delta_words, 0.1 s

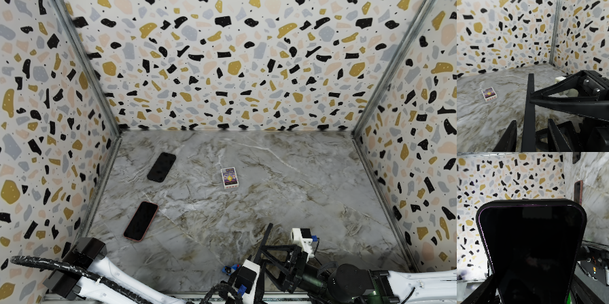R 97 631 208, -90 3 44, 0 100 -8, 74. L 72 606 184, 44 7 90, 90 -5 -43, 29. Camera 889, 1 76 65, 100 -1 0

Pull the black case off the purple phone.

R up 7 tipleft 2 close 16 L down 7 cw 1 tipleft 1 open 1
